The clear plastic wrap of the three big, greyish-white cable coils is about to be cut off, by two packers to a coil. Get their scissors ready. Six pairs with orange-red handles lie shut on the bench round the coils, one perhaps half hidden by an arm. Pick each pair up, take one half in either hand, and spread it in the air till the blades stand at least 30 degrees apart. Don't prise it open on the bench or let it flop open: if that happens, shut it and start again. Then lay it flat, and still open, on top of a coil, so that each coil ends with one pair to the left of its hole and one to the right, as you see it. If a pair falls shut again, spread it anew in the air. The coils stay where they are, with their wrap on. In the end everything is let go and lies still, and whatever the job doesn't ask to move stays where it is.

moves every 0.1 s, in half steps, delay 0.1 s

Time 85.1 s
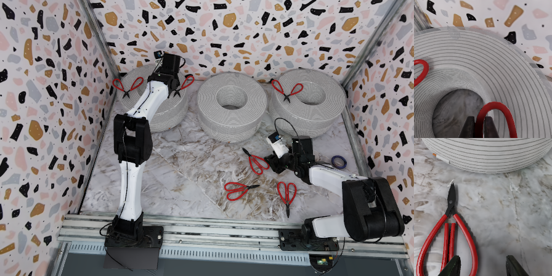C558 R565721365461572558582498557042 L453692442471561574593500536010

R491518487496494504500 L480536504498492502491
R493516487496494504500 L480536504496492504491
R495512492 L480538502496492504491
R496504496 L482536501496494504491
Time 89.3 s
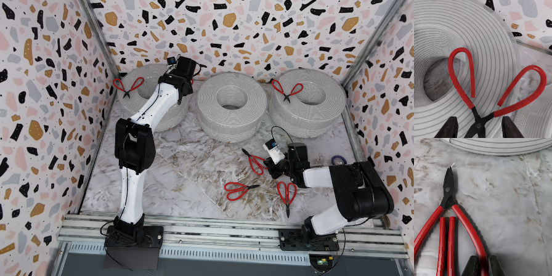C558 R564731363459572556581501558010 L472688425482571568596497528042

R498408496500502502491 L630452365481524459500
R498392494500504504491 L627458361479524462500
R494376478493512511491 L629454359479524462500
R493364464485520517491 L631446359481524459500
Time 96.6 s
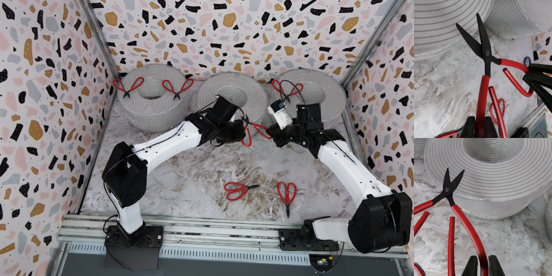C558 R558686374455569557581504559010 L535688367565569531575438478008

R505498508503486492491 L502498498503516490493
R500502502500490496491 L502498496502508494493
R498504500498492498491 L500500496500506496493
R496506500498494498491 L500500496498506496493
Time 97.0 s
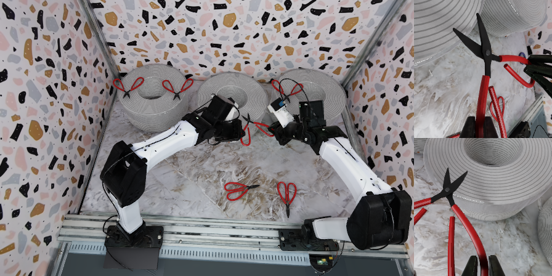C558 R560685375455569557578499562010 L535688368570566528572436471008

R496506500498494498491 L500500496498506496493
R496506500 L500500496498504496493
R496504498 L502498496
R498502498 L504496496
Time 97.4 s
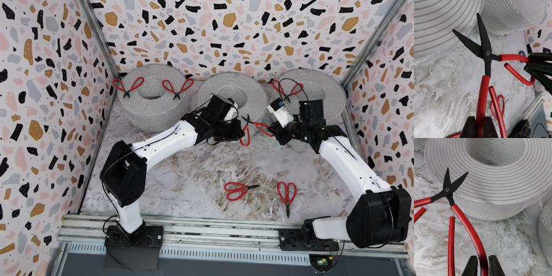C558 R560686375455570555577499564010 L534688368571566527571436471008

L504494498
L504494498
L504494498
L504494498
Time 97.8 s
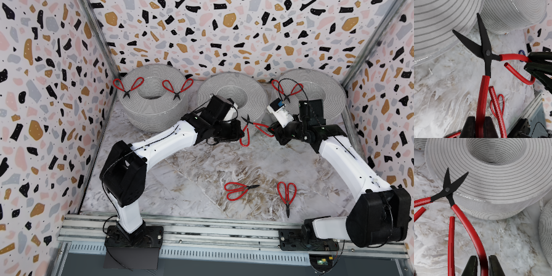C558 R560686375454570555576499564010 L534689367571566526571435471008

L504494500
L504494500
L504494500
L504494500
L504494500
L504494500
L504494500
L502494500
L502494502
L502494502
L502494500
L504494500
L502494500502500498535
L502496500502500498535
L498498504502500500524
L492512505500496506500
L490520505499496508500
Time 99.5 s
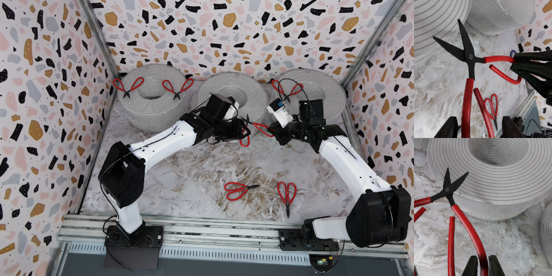C558 R559685375453570555576500565010 L536685367575562525567432469042

L492520503499496508500
L488516505499496508500
L486512505499496508500
L470494506501502508500
L459474509503506508500
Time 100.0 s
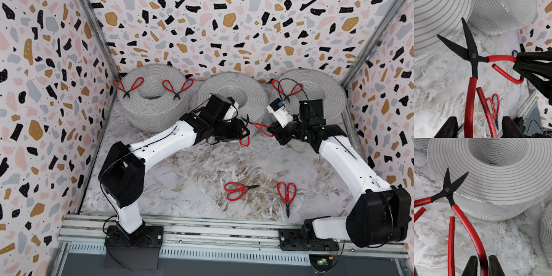C558 R559685375453570555576500565010 L535686367573563525568433469042

R515502507 L437474495519524512500
R525502510 L424476476533544513500
R558500521500504498491 L433514443546564518500
R582498527498506500491 L449560420548576524500
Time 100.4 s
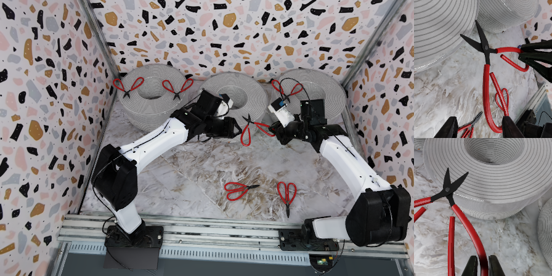C558 R562686376455570556577499564010 L526683367572565525568441456042

R617496531498512500491 L473598412551582530500
R633500529496516502491 L491608414552584528500
R643502527494520502491 L510602421558586523500
R644502524492520503491 L526594422562588519500
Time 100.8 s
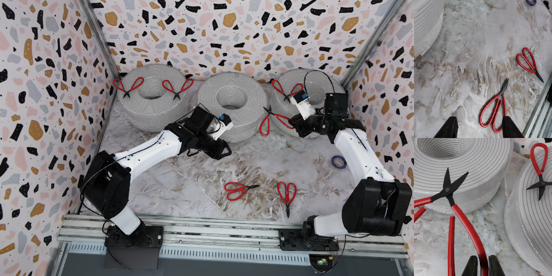C558 R583684384463569562585498553010 L519699354568572512553463424042

R643500527492522505491 L535590433559580515500
R641500529492522505491 L536594445557572515500
R637500537492524505491 L531594463543554513500
R636500545493526507491 L522596478531536510500
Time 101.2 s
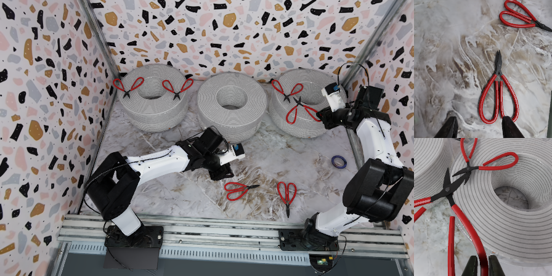C558 R611683391475570567593498537010 L523712341566575504518489402042

R633498555493528507491 L513578493519520507500
R631500562493530507491 L506562504512510503500
R620506565491532507491 L505538508508504501500
R611516563489534509491 L502526504
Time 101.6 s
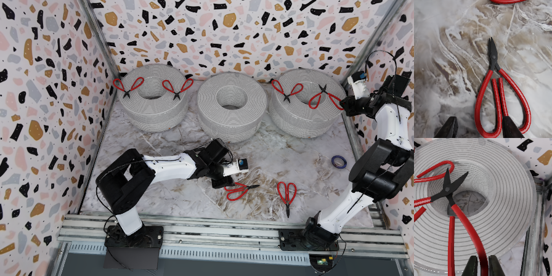C558 R635680403486569571598497522010 L526722339564577503507499400042

R595530555487532509491 L498522500
R582542548487530509491 L496524498
R559558531487524509491 L494526496
R540566521487520509491 L494526495496502506500
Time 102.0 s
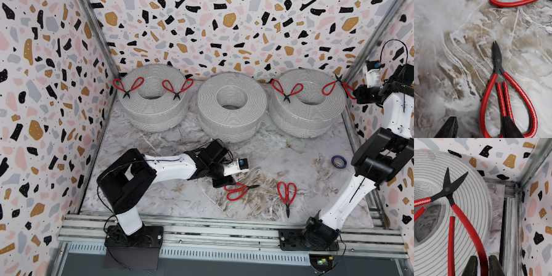C558 R651682415496569572600498508010 L526722340565576505507501400042

R523570506489514507491 L494524495496502504500
R514566501492510505491 L494516496
R508552497496506502491 L496506496
R506548496 L502500498
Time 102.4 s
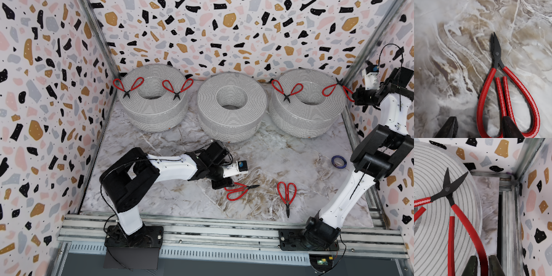C558 R654691417498572570600501502010 L525725340563577504506500400042

R506530496
R506518498
R504516496
R504518494
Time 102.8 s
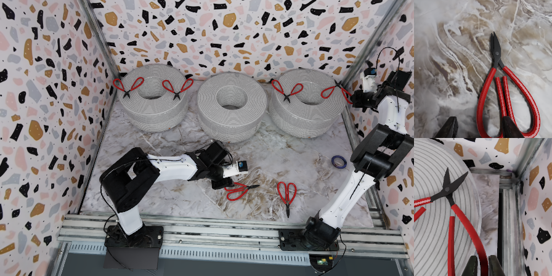C558 R654693418498571570600501502010 L525725340563577504506500400042

R501520492496502502491
R501520492494502502491
R501518492496502502491
R504510494
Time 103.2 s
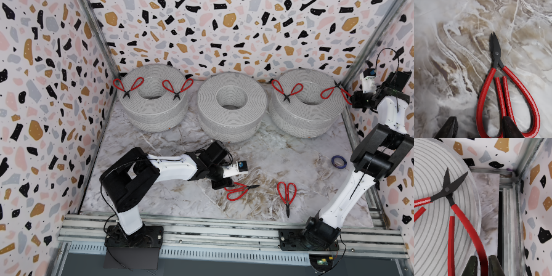C558 R654694417498572570600501502010 L526725340563577504506500400042

R502510494
R502504496
hold
hold
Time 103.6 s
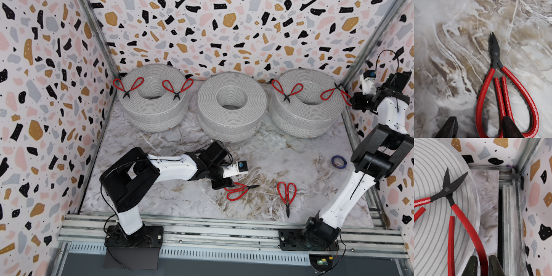C558 R654696417498572569600501501010 L526725339563577503506500400042

hold
R498498500500500500514 L500506502500500500480
R498496500500500500513 L502512504500500500480
R498494498498500500512 L502522502500500502489
R498494498 L502526502
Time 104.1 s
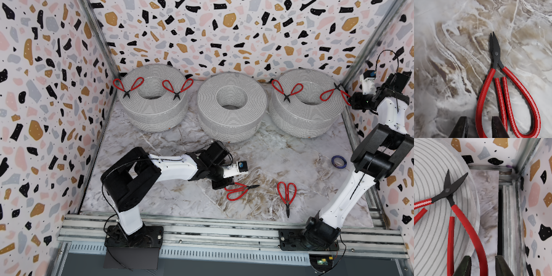C558 R655696417498572569600501501022 L526726339563577503506499400023

R500484498 L502526502
R500476500 L502528504
R500458500 L500528502
R500448500 L498526500
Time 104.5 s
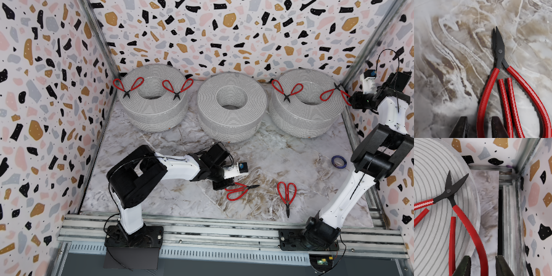C558 R655694417499572569600501501022 L527730340563578503506499400022

R498456498 L496520500
R496470496 L496514500
R494494495492500505500 L496510500
R494510495492500505500 L496508498
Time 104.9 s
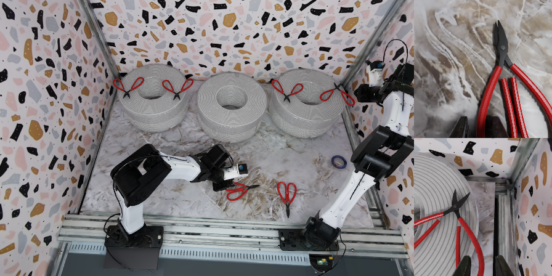C558 R655684417500570571600500501022 L527733340563577503506499400022

R496520496492500505500 L496506498
R496520496492500505500 L494506498
R498520498494500504500 L494508498
R498518498494500502500 L494506498
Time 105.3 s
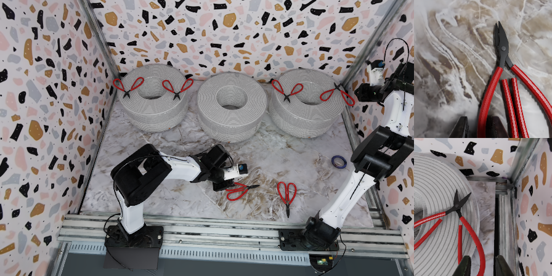C558 R655684417499571571600500500022 L527733340564577503506500400022

R498514500 L496506498
R498508500
hold
R500494502
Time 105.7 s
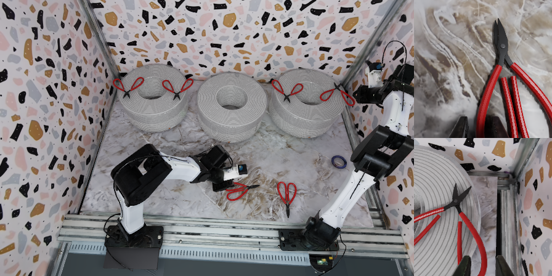C558 R655687416498573568600502500022 L527733340563577503506500400022

R500492502
R500494502
hold
hold
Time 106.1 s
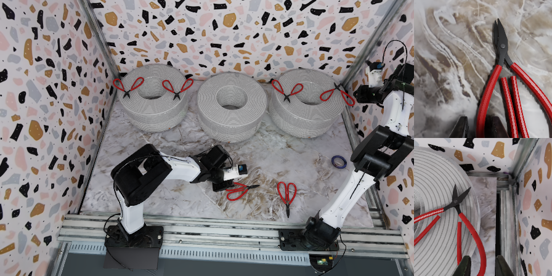C558 R655686416499573569600502500022 L527733340564577503506500400022

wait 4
R483496491500500500520 L498502498500500500478
R466496483500500502520 L498502498500502500478
R424488456497502508511 L498502494498502500492
R383460439497504512500 L498502494498502502492
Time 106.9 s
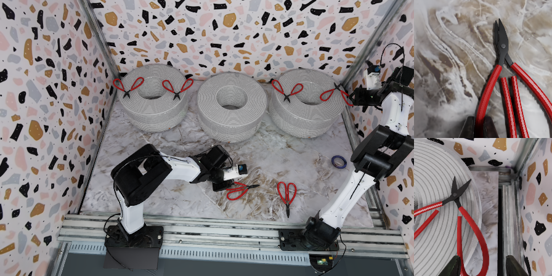C558 R653691414497575566600504499041 L527733341564577504506501400009

R350430430499506514500 L498496494498502502492
R342416429501510518500 L498490496
R341430423498512522500 L498464496
R347452416492516527500 L498438496498500500492
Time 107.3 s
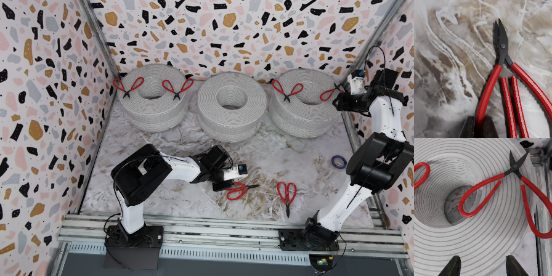C558 R629684403491578562599512498042 L527733340563577504506501400009

R346470408484518531500 L500410504496486498492
R344476404480518532500 L511384517495474490492
R342476402481518534500 L528358552493456483492
R343476400481520534500 L538346577490442477492
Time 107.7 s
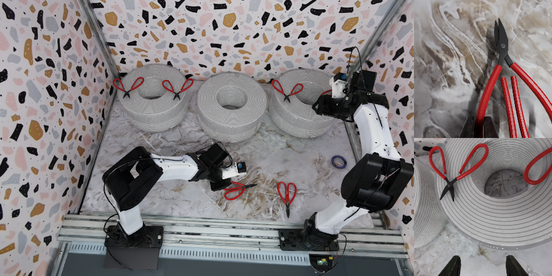C558 R603678391483579559597525493042 L524727340560580504512497401009

R345480398479520534500 L542350601486430477492
R347482398477522532500 L537358613484424477492
R356490403478522530500 L530366622482420477492
R364496409478524528500 L524382624480420480492
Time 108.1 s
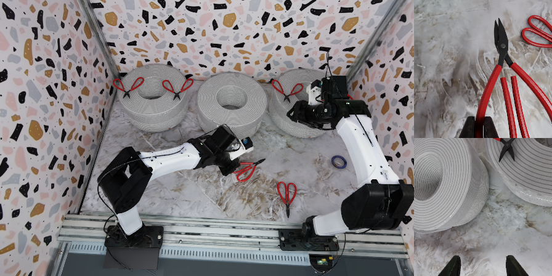C558 R575673378472580553591539488042 L531708352563576518540489409009

R398512428482522522500 L517408605481432484492
R424524448487520513500 L511420589483442487492
R460534473493518507500 L505434566489460489492
R479532492498516504500 L504440552495472490492
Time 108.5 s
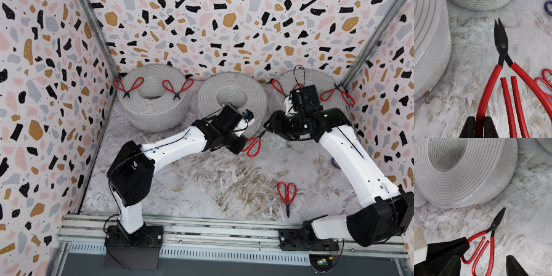C558 R555675366467582546587546480042 L535696366559575531564480426009

R496514502504512502500 L501454536499482492492
R500500504506508502500 L502460528501488492492
R502492504508506501500 L502464524503492490492
R502494500506504500500 L504460524505492490492
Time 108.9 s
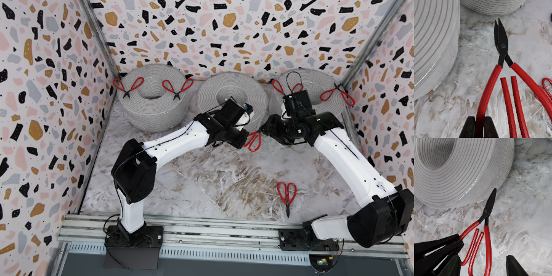C558 R554679366468583546585546475042 L535695368556577531569477432009

R502496498 L506458526507494487492
R502496496 L508458525507494487492
R502496496 L508460521507496489492
R502494498 L507468515507496491492
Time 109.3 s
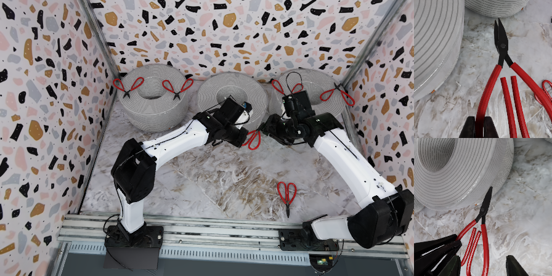C558 R554679366469582548585547474042 L534693370556576532570476433009

L507478507505498494492
L504488504
L502490502
L502492500
